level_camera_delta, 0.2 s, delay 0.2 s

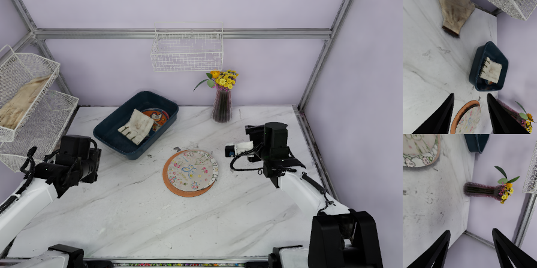R 165 639 523, -23 49 84, -13 -87 47, 69. L -366 656 436, -16 73 67, 17 -65 74, 55. Camera 824, 0 76 64, 100 0 0

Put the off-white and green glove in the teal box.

R500500500500500500501 L499501496499499500500
